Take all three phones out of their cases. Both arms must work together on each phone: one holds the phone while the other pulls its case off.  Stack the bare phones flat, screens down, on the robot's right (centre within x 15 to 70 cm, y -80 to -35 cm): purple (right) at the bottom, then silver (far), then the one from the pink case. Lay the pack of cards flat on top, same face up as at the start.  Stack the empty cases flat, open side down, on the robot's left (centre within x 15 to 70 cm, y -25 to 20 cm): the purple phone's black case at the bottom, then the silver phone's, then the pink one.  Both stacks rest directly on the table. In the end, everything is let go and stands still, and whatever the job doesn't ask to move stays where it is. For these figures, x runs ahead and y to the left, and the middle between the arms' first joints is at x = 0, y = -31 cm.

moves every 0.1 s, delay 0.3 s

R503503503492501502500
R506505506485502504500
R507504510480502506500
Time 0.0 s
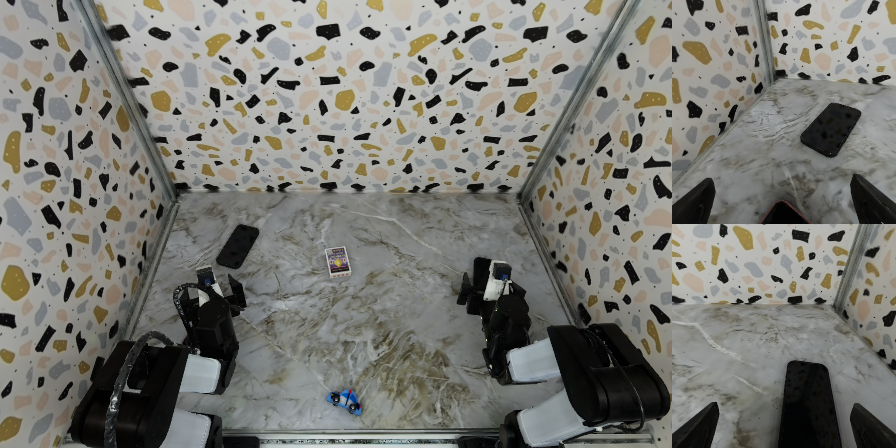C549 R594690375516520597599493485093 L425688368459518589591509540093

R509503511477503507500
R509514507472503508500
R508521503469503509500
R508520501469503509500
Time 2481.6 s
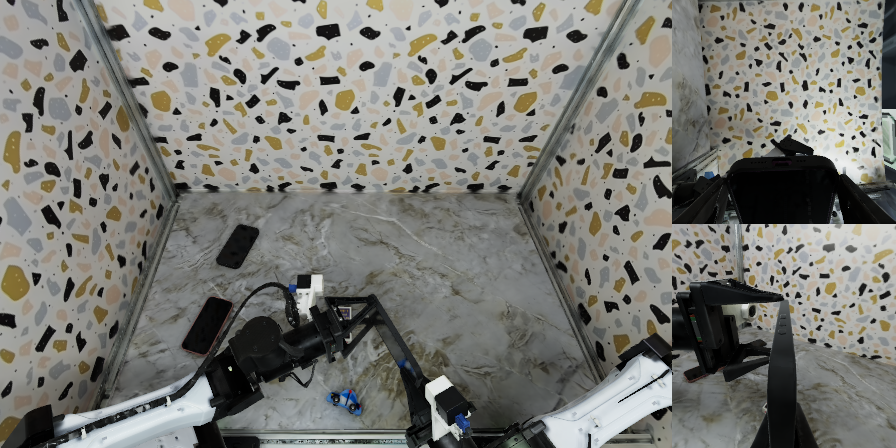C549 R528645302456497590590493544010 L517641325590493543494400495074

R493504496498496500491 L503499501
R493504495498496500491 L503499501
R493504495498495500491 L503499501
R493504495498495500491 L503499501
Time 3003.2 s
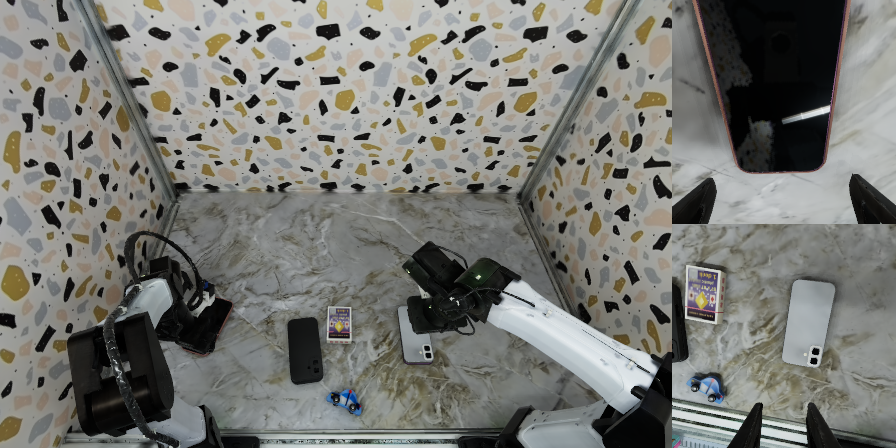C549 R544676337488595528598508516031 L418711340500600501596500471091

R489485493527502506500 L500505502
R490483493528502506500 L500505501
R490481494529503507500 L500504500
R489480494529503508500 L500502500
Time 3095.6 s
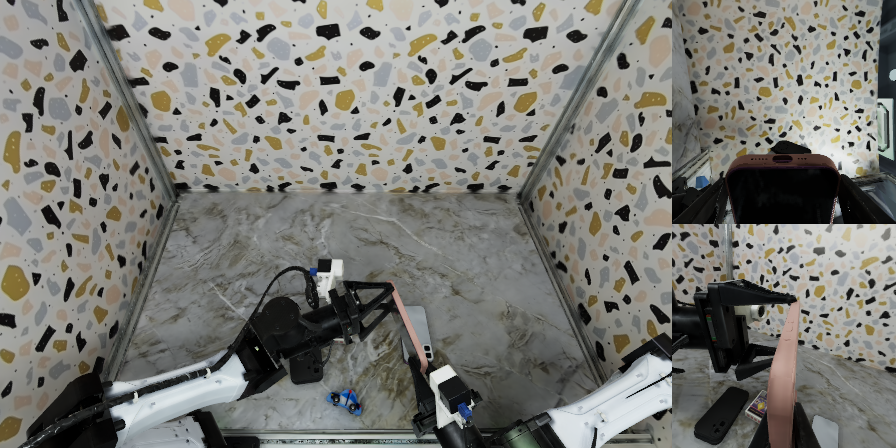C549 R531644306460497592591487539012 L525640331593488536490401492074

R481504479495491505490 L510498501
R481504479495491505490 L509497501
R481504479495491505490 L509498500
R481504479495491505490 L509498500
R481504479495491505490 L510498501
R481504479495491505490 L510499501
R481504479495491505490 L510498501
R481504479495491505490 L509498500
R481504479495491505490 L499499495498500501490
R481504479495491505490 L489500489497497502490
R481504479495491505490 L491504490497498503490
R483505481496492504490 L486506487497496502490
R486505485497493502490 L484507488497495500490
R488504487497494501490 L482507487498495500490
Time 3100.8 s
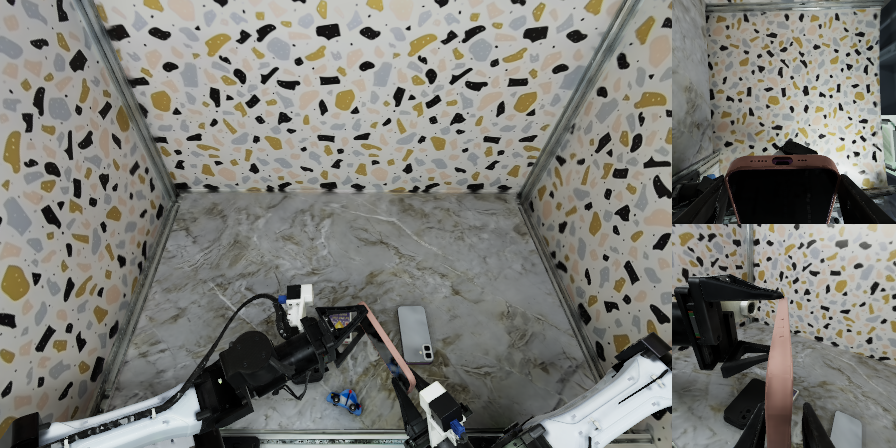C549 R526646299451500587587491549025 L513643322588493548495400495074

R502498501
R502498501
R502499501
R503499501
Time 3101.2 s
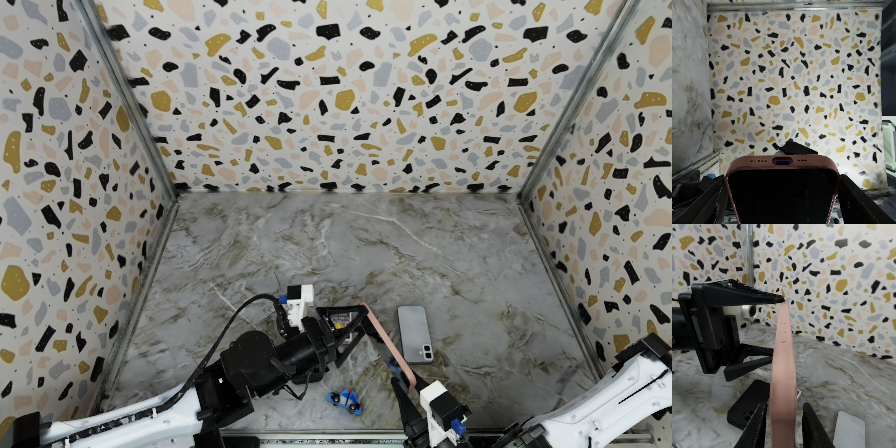C549 R525646299451500587587493549025 L513643322588493548495400496074

R503500501
R503500502
R503500502
R503500502 L500503499
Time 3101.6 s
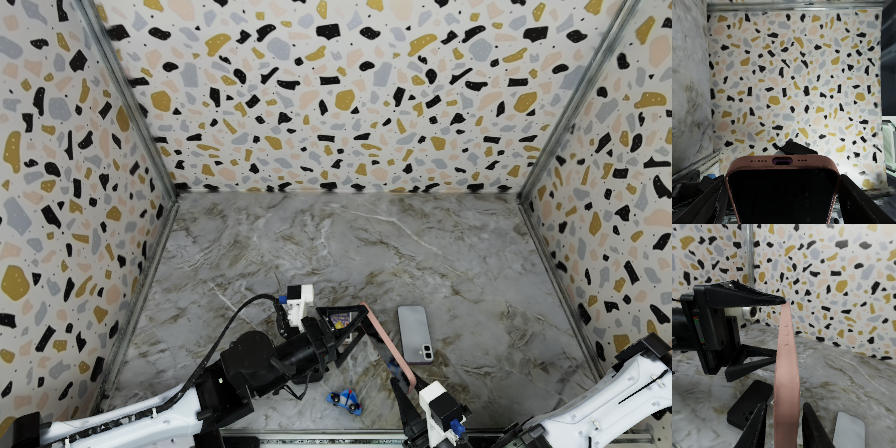C549 R525645299451500587587492549025 L513643322588493548495400496074

R503501502 L501508498
R503501501 L501511498
R502500501 L502511498
R502499501 L502509498
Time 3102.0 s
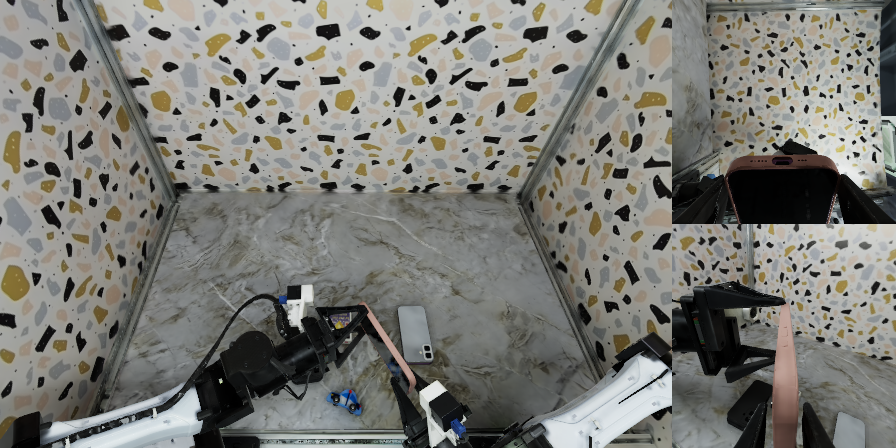C549 R525645299451499587587492549025 L513643322588493548495400496074

R502498501 L502508498
R502499501 L502506497
R502499501 L501505498
R502499501 L501503498
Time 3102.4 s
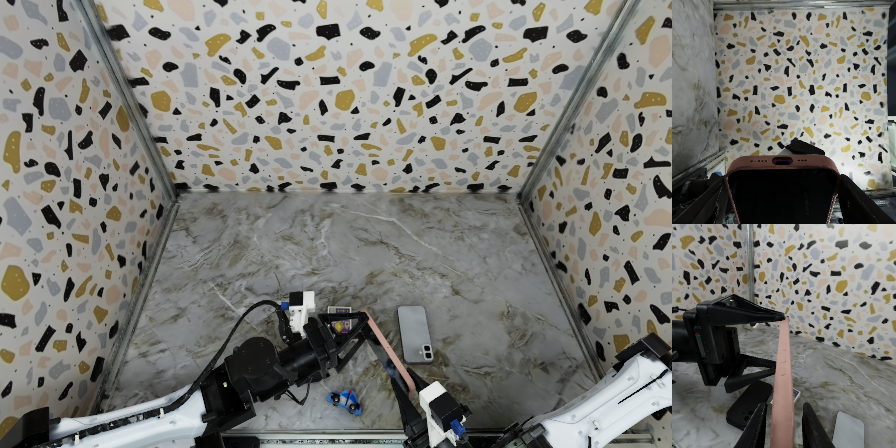C549 R525646299451499587587492549025 L514648321588495547496400496074

R502498501 L501503499
R502498501 L501504499
R502498501 L501504499
R502499501
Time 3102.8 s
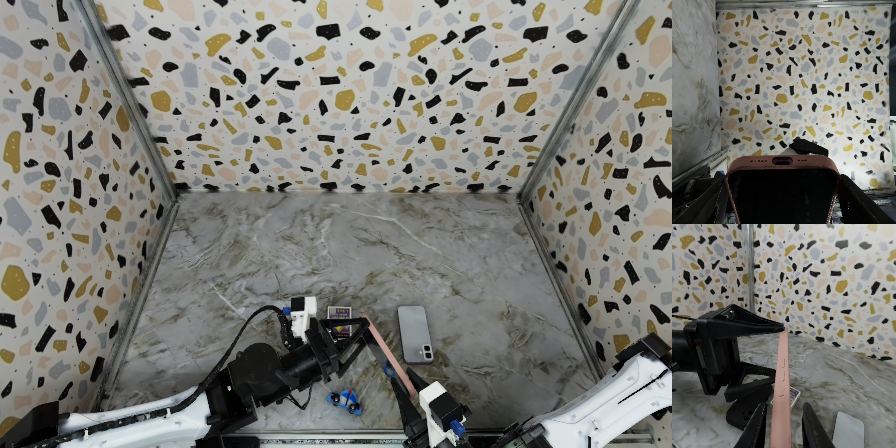C549 R525646299451499587587492549025 L514651320588495547496400496074

R502499501
R502498501 L500497499
R502498501 L500497499
R502498501
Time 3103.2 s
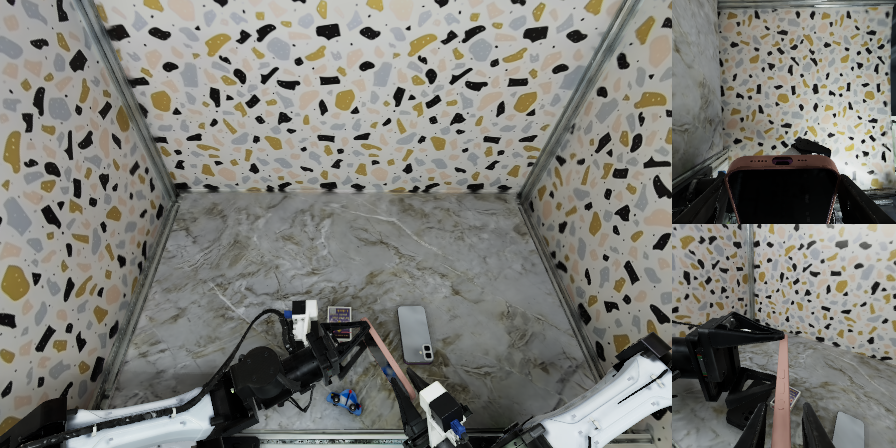C549 R525646299451499587587492549025 L515653320588494547496400496074

R502498501
R502499501
R502499502
R502499502
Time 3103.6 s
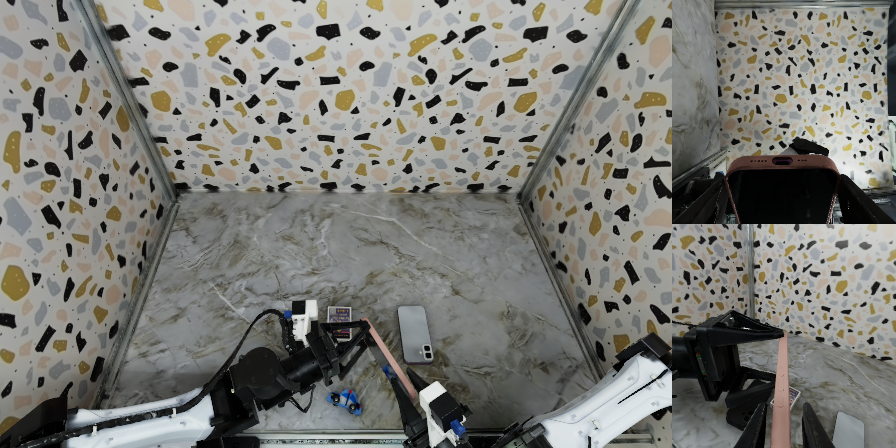C549 R525646299451499587587492549025 L515653320588493548495400496074

R502498501
R502498501
R502499501
R502499501
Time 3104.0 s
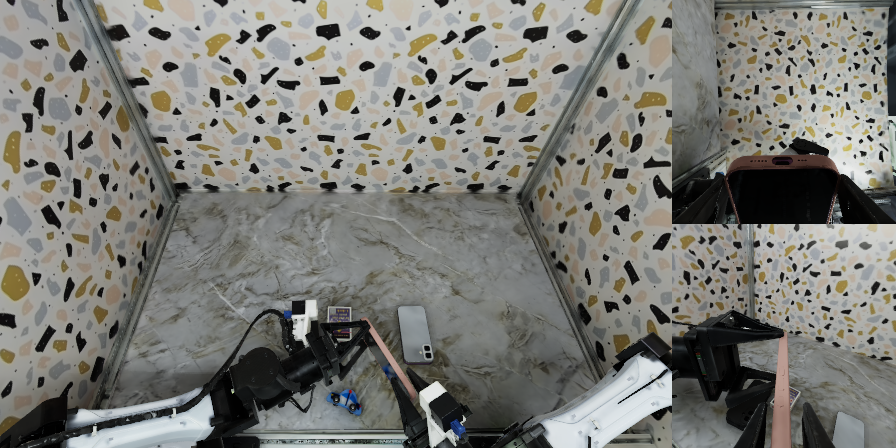C549 R525646299451499587587492549025 L515653320588493548495400496074

R502499501501502500475
R502498501501502500475
R502498501501502501491
R503498502501502500493
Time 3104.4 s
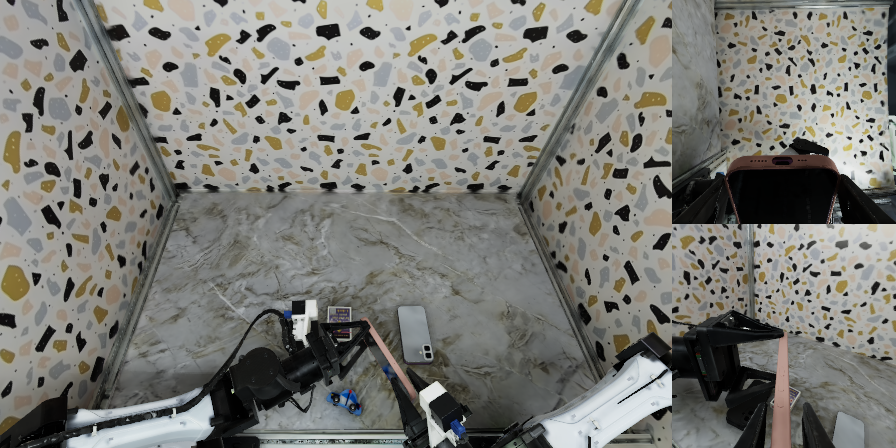C549 R525646299451499587587492549017 L515653320588493548495400496074

R503498502501502500493
R503498502501502500493
R503498502
R503498501
R503498501
R503498502
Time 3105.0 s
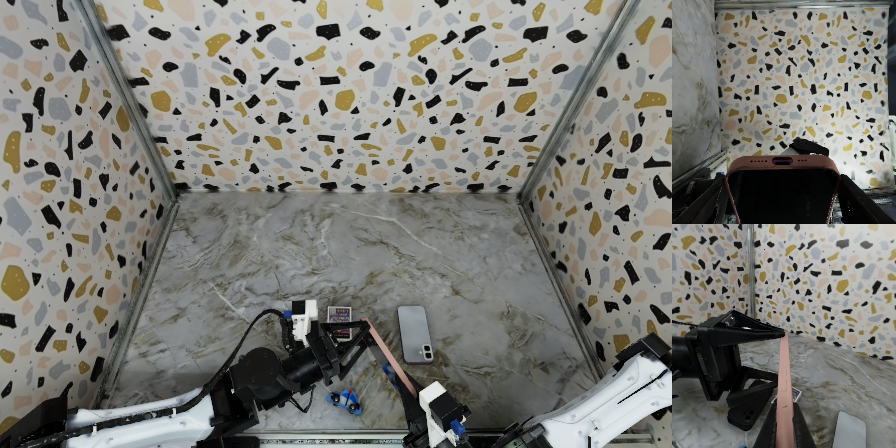C549 R525646299451500587587492549009 L515653320588493548495400495074

R503497502
R503496501502502499493
R503496501502502499493
R502496501502503500493
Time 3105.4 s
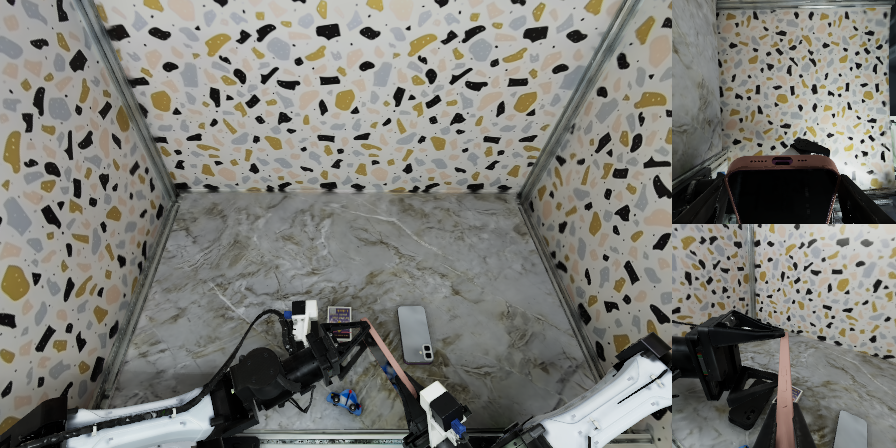C549 R525646299450500587587493550009 L515653320588494548495400496074

R503497501502503500493
R503497502502503500493
R503498502502503500493
R503498502502503500493
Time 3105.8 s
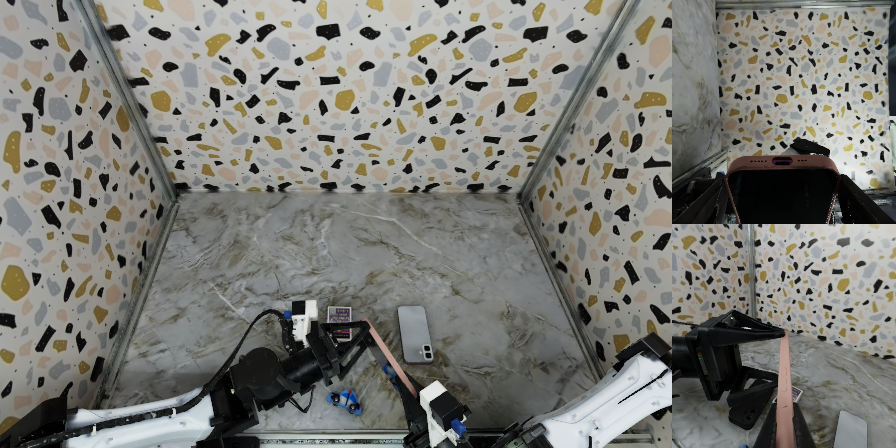C549 R525646299450500587587493550009 L514653320588494548495400496074

R503498502502503500493
R503498502502503500493 L500500501500500499514
R503498502502503500493 L500500500500500499507
R503498502
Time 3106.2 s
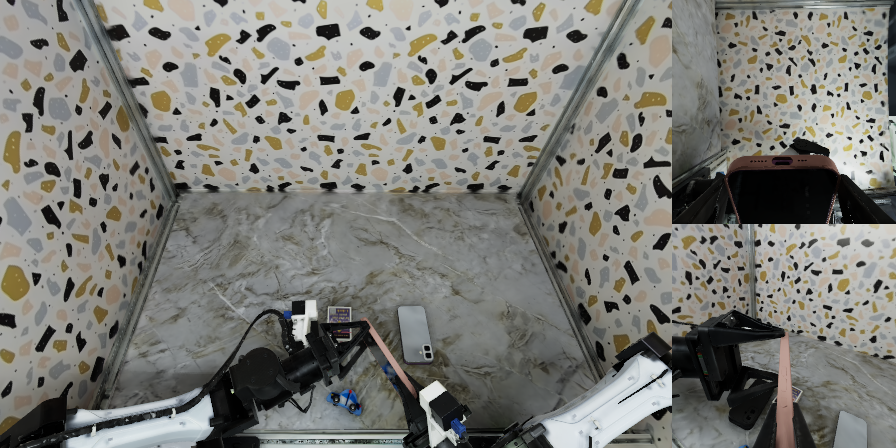C549 R525646299450500587587493550009 L514653320588493548495400496074

R504496502501502502493
R504496502501502502493
R504496502500502502493
R504496502501502502493
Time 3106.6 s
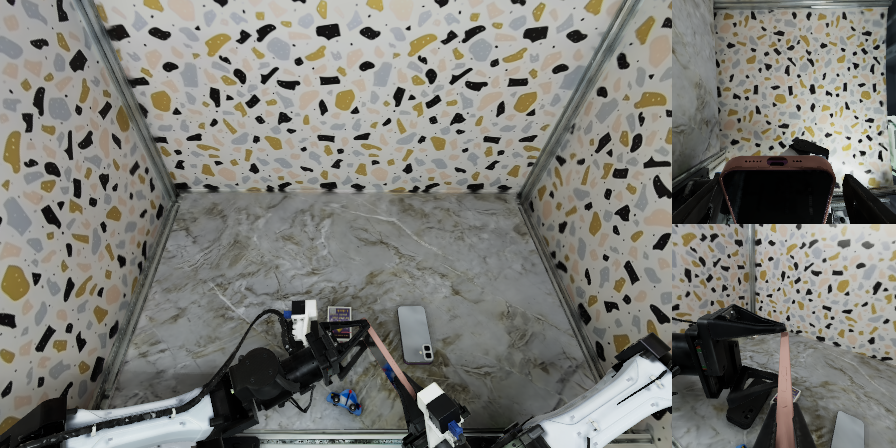C549 R525646299450500587586491549009 L514652320588493548494400496081

R504496502500502502493
R504496502500502502493
R504496502500502502493
R504497502501502502493
R503497502 L500502500
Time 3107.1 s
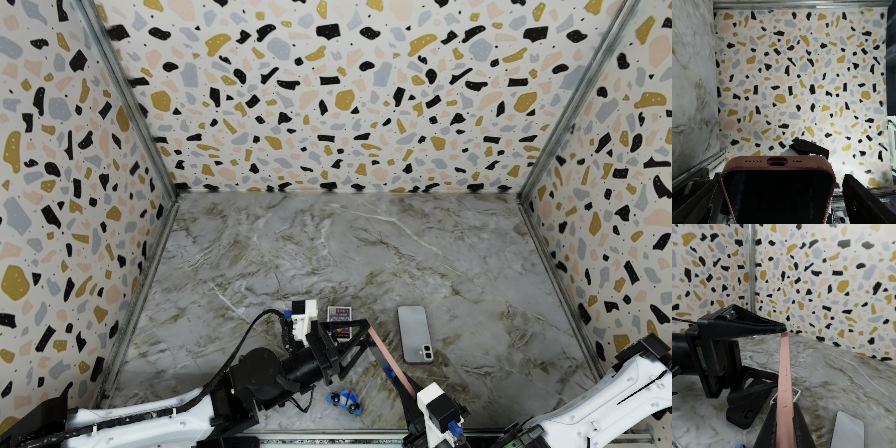C549 R525646299450500587586491549009 L515652320588493548494400496081

R503498502 L500502500
R503498502 L500502500
R503498502 L500502500
R503498501 L500502500
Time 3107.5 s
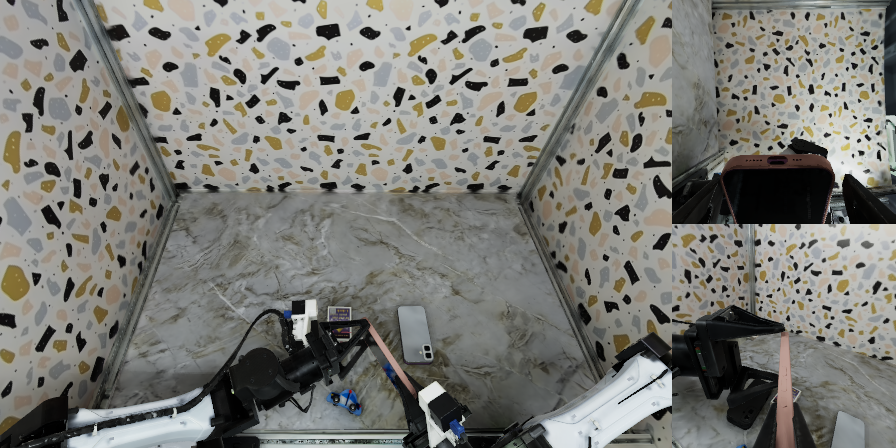C549 R525646299450500587587492549009 L515652320587492548493400495081

R503498501 L500503500
R503498501 L500503500
R503498501 L500502501
R503498501 L500502501
R503498501 L500502500
R503498502 L499503500
R503498502 L497503500
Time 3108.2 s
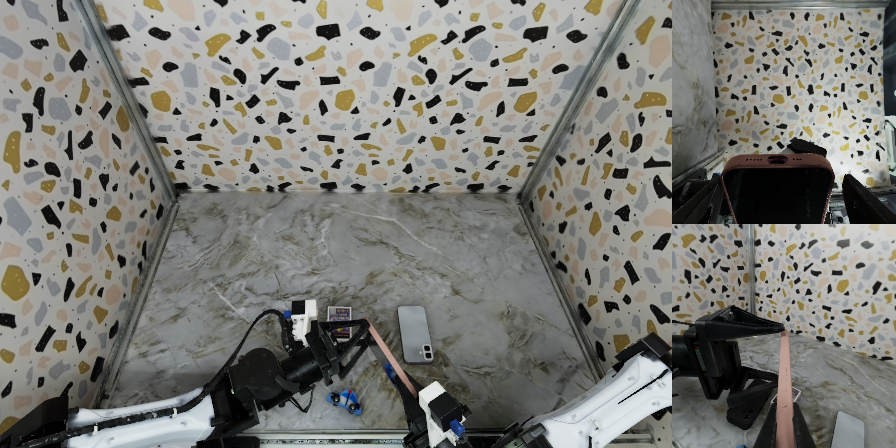C549 R525646299450500587587491549009 L514652320587492548493400495081

R503499502501502502493 L497503501
R503499502 L498503500
R503499502 L499504501
R503499502 L499504501
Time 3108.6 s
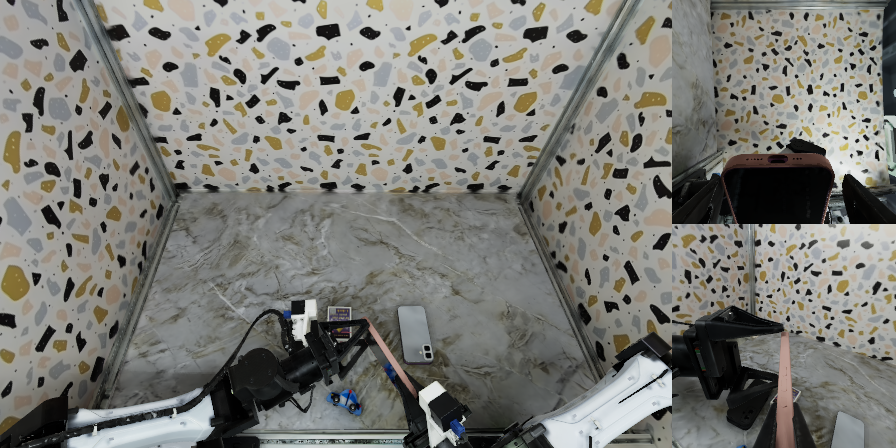C549 R525646299450500587587492549009 L514652320587491548492400495081

R503499502 L499503501
R503499502 L499503501
R503498502 L499502501
R503497502 L499502501
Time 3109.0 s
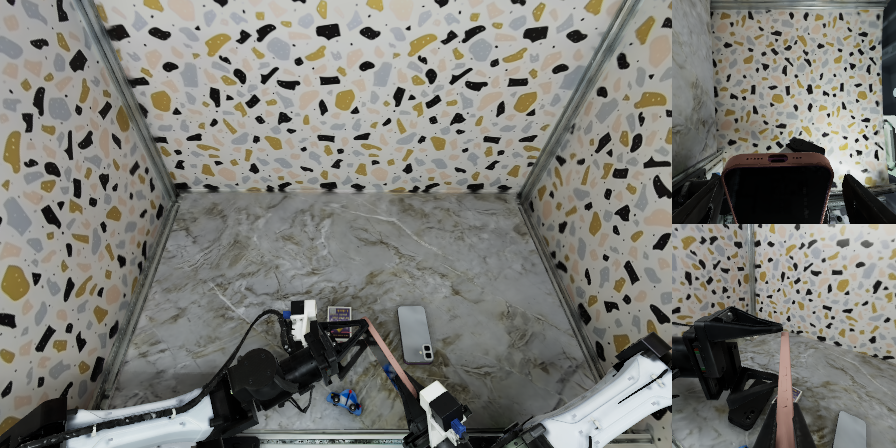C549 R525646299450500587587493549009 L514652320587491548493400495081

R503497502
R503497501 L500502500
R502496501500502502493 L501504499
R502495501500502503493 L502504499
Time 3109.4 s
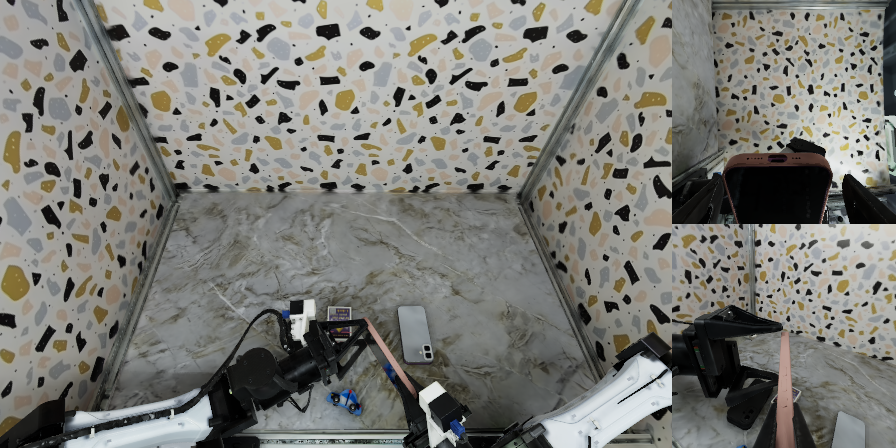C549 R525646299450500587586491549009 L514652320587491548493400495081

R502496502500503503493 L502504499
R502496501500502502493 L502504500
R503496501500502502493 L501504500
R503496502 L501504500
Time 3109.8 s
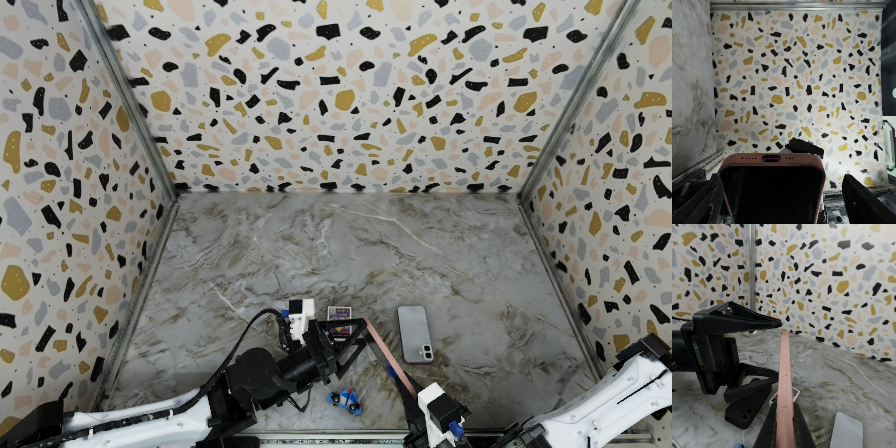C549 R525647299450500587586490549009 L513651320587491548492400495081

R503496502 L501503500
R503496501 L500503501
R503496501 L500502500
R503496502
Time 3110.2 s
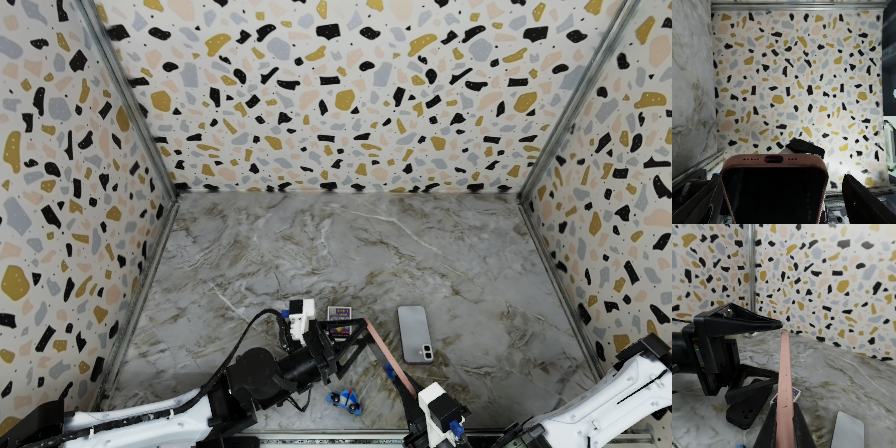C549 R525646299450500587586491549009 L513652320587491548493400495081

R502496501
R502495501
R502496501
R502498501
